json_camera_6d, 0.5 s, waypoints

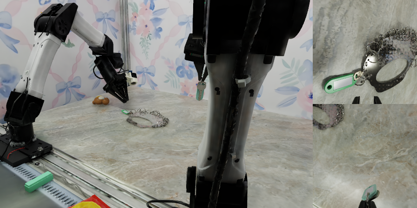R 112 -70 614, -5 67 74, 96 24 -15, 2. L -129 -22 1023, 53 85 -7, 56 -41 -72, 13. Camera 361, -1 -95 -31
{"right": {"position": [0.112, -0.070, 0.614], "rotation": [0.279, -0.701, 0.657, 0.959, 0.240, -0.151], "gripper": 0.002}, "left": {"position": [-0.129, -0.022, 1.023], "rotation": [0.643, -0.342, 0.685, 0.557, -0.406, -0.725], "gripper": 0.013}}

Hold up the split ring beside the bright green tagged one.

{"right": {"position": [0.123, -0.071, 0.619], "rotation": [0.333, -0.684, 0.649, 0.943, 0.248, -0.222], "gripper": 0.000}, "left": {"position": [-0.129, -0.022, 1.023], "rotation": [0.638, -0.346, 0.688, 0.556, -0.412, -0.722], "gripper": 0.012}}
